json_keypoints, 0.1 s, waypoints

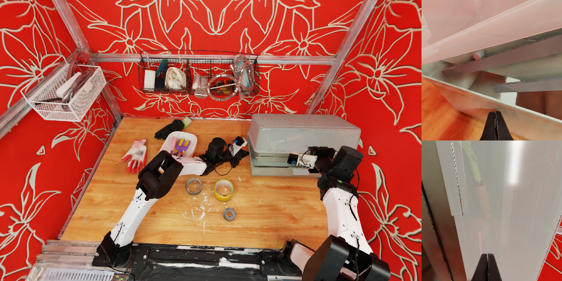R 358 -410 222, 93 0 -36, 36 1 93, 0. L 435 -183 79, 35 -91 -23, -93 -36 1, 0. Camera -98 -34 794, 65 3 -76, 4 -100 -1
{"right": {"points": [246.1, -409.9, 264.6, 354.6, -410.4, 212.3, 361.8, -410.3, 231.0]}, "left": {"points": [392.3, -74.4, 106.6, 425.3, -186.9, 78.8, 443.9, -179.6, 78.6]}}

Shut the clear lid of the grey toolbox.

{"right": {"points": [235.3, -409.8, 222.6, 347.4, -406.8, 178.8, 353.1, -406.8, 198.0]}, "left": {"points": [391.7, -75.7, 104.1, 422.1, -188.7, 75.5, 440.9, -181.8, 75.2]}}
